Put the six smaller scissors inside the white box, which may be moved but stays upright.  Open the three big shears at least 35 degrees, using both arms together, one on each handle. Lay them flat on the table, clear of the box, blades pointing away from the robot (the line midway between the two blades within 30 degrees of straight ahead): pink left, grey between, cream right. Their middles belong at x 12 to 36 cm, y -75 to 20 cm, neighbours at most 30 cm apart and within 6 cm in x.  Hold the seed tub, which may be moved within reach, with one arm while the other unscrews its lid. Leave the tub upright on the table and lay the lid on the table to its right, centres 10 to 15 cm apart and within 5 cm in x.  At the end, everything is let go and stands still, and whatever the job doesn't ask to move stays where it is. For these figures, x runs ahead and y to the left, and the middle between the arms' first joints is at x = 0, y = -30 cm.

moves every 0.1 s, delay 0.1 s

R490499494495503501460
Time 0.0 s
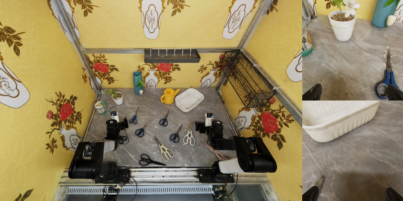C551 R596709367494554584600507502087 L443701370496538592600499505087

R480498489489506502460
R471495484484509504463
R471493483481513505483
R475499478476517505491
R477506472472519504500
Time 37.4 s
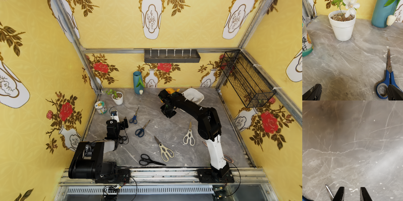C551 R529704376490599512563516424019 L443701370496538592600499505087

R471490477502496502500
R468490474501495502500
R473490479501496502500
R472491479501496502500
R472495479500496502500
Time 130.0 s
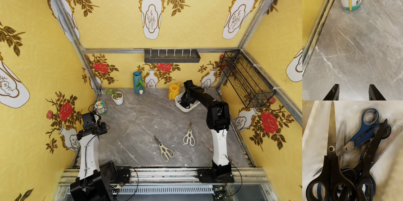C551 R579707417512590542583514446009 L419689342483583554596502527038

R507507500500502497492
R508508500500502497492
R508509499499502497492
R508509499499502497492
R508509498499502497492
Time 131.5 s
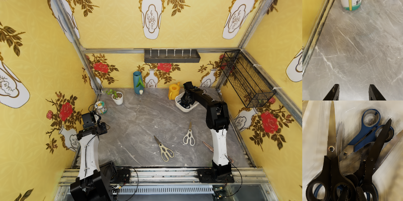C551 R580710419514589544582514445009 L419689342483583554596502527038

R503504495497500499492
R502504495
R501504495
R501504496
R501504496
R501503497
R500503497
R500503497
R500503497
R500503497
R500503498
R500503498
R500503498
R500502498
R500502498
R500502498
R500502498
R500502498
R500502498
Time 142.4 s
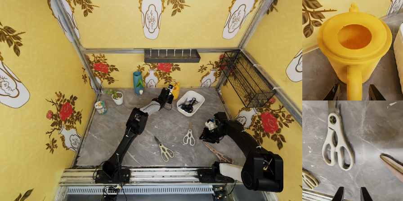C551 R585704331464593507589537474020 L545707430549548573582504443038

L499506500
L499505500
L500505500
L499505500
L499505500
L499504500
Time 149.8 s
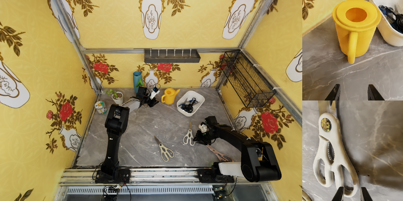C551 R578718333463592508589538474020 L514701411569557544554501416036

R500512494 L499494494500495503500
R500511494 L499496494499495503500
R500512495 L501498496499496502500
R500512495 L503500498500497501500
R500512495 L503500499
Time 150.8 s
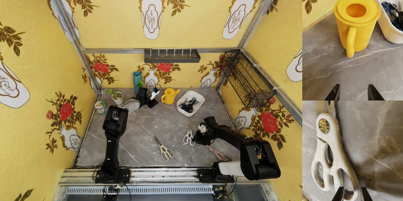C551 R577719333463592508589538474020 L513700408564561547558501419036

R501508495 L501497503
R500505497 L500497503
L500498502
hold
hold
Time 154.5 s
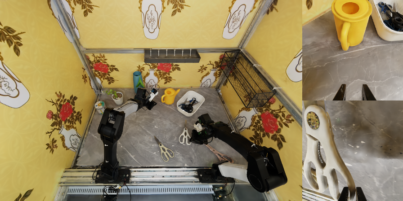C551 R566708328462593503590537480009 L509696399563562547562496422020

R475505498 L482515465486492503500
R475505500501503498492 L482514464485491503500
R472506500501503498492 L481514462485491503500
R464506498502501498492 L477517453482490503500
R471503503503501499492 L482515462485492503500
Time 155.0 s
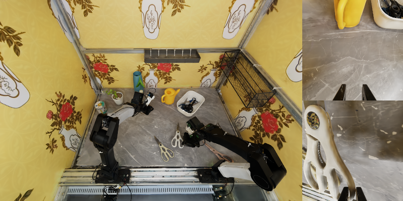C551 R553709323463593499592537483009 L503696386558569543569486429020

R470501506504502500492 L482514463485491503500
R467502505504502499492 L480516460483491503500
R460502502504500499492 L477519451481490503500
R468502503503501500492 L481516460484492503500
R468502505504502500492 L480515460484491503500
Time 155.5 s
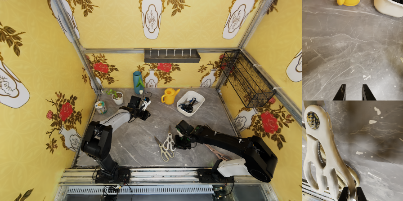C551 R539709320463593497592536488009 L497696372554575538575477438020

R466503504504501500492 L479516459483491504500
R460503501504500499492 L475519451480490504500
R467503502504500500492 L479517460483491504500
R468502503504501500492 L479517459482491504500
R466503503504501500492 L477518456481490504500
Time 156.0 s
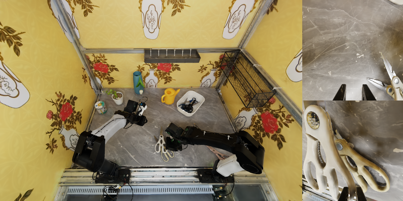C551 R526709317463593495593536491009 L492696358551580532580470448020

R459504501504499500492 L473519449479490504500
R467504501504499500492 L476518458482491504500
R468505502504500500492 L477517458482491504500
R466505502504500499492 L477518455481491504500
R459506500504499499492 L474518447479490504500
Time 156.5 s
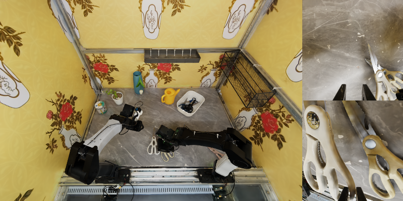C551 R513709315463593494593537494009 L485696345548584525584464460020

R469506500504499499492 L478515456482492503500
R478512501504500499492 L479515455481492503500
R484517503504501499492 L479516452479491503500
R481522504504501499492 L477517445477491503500
R483518504504501499492 L481515453480492502500
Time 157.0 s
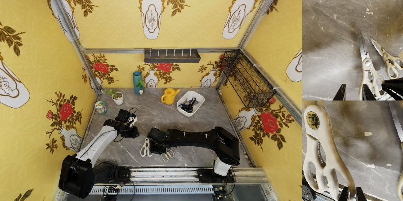C551 R502712312464593493593536498009 L478697332544588518588461473020

R487515506504501500492 L482514455481493502500
R491511508505502501492 L484514458482494502500
R493511509505502501492 L485513459482494502500
R495513508504502501492 L487512462483495502500
R497514507504501500492 L489512466484496502500
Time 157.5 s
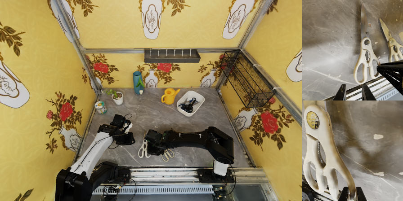C551 R499715312463593493593537498009 L473698321543590511590459485020

R499515506504501499492 L490512469485496502500
R501515505503501498492 L491511472486496501500
R502516505503501498492 L492510475487497501500
R502518504503501498492 L494510478489498501500
R502520505503502498492 L496510481489499501500
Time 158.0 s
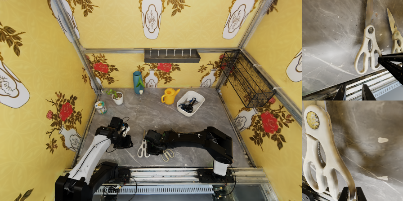C551 R498715312462592493593538498009 L470698315542590507591459491020

R503520504503502498492 L497510483490499501500
R504521504503501497492 L497510485491499501500
R505520504503501497492 L497510486491499501500
R504518504503501498492 L497510486491499501500
R504516504503501498492 L498508488492499501500
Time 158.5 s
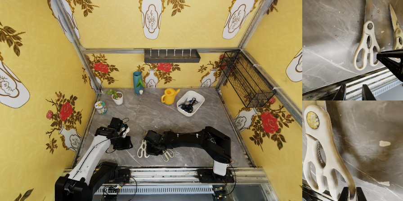C551 R497717312462592493592538498009 L470699313542591505591459492020

R504515504503501498492 L499505492495500501500
R504514504503501497492 L500502495
R505515503503501497492 L500501498
R505513503502501497492
R504508502
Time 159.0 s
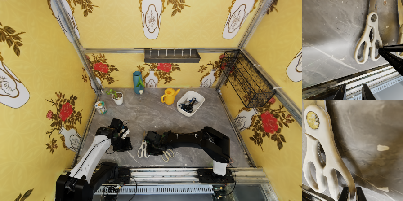C551 R498720313463593495593537498009 L469701311541591500591459495020

R500502502
hold
hold
hold
hold
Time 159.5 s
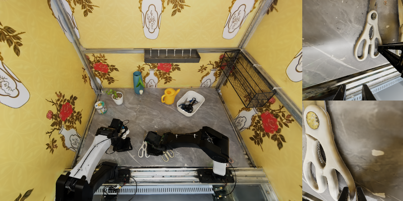C551 R498721314464593496593536498009 L469701311541591500591459495020

L507513503
L515526505500499500500
L517530506
L517528512503497499500
L516523518506496499500
L516522517506497499500
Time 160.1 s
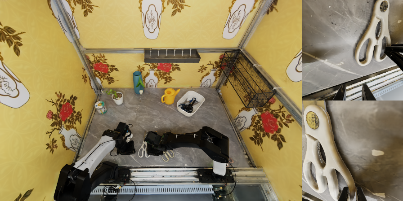C551 R498721314464593496593536498009 L474711309540591494591459496020

L513517516506498500500
L510514516506498500500
L508511515506498500500
L505508512505498500500
L504507510505498500500
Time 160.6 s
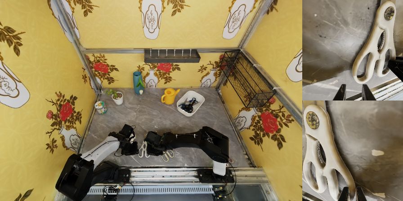C551 R498721314464593496593536498009 L478718310541591496591459497020

L504507509505499500500
L503506508504499501500
L503506507503500501500
L503506508504499501500
L502505507503500501500
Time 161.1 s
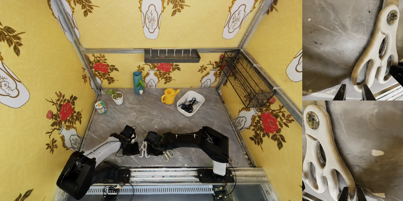C551 R498721314464593496593536498009 L479721311542591497591458497020

L502504506503500501500
L502504507503500501500
L502503507504500501500
L500502506503499501500
L500501506503499501500
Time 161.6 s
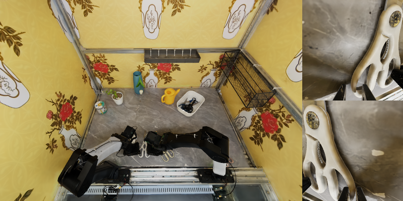C551 R498721314464593496593536498009 L480722311541591497591458497020

L500500506503500501500
L499500506503500501500
L499500505503500501500
L499500504
L500500503
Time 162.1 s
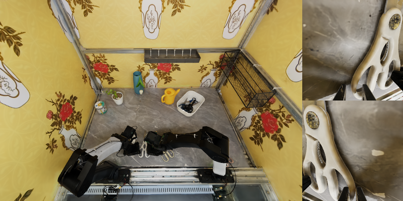C551 R498721314464593496593536498009 L480722312541591499591459497020

L500500502
hold
hold
hold
hold
L500500500500500500481
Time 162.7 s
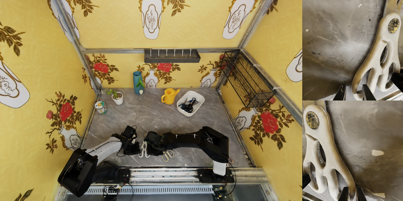C551 R498721314464593496593536498009 L480723313541591500591459496020

L500500500500500500481
L500500499500500500493
L500500499500500500493
L499500499500500500493
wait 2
R501500500 L499499500500501500493
R502499500500498500492 L498499500500502500493
R503499501500496500492 L497497501500504500493
R505498502500494500492 L496496501499506500493
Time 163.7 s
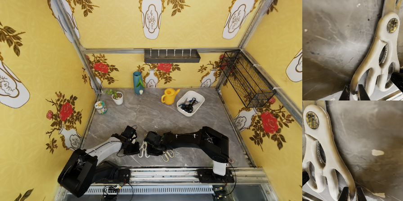C551 R498721313464593496593536499009 L480722313541591500591459495009

R506497503500492500492 L495495503499509500493
R508497503500490500492 L495494505499510500493
R509497505500488500492 L494494506500512500493
R510497505501487500492 L494494507500513499493
R512497506501485500492 L493494509500515499493
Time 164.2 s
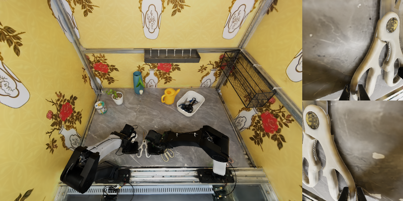C551 R499721314464593492593537508009 L477722313540592496591460486009

R512496507501484500492 L493494510500517498493
R513496508501482500492 L493494511500518498493
R512496508501482500492 L494495510500517498493
R511498507501484499492 L494495508500515498493
R509499506500485499492 L494496506500514499493
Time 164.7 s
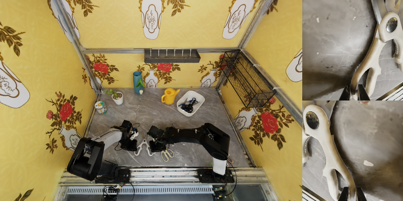C551 R503721317466593486590537524009 L475722317539591488586460469009

R508499506500485500492 L494496506499513499493
R508499506500485500492 L494496507499514499493
R508499506501486500492 L495496508499513499493
R505499504501490500492 L496496505499509499493
R504500502501493500492 L498496503499505499493
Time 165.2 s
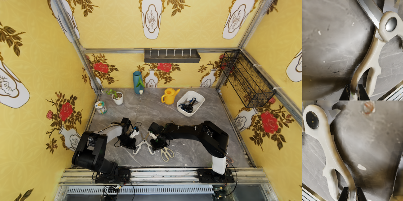C551 R505720319469593481586536537009 L472722319537591483580459456008

R502500501500496500492 L499496501
R501500501500497501492 L500496502
L500496502
L500496503
L501497503
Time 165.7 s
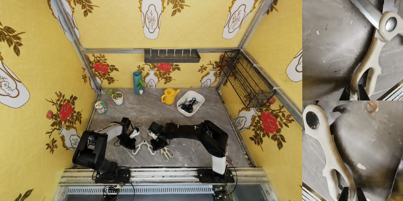C551 R506720319469593479584537540009 L472722319536591481578459453008

L501497503
L502498501
L502498501
L502499500
L502499501
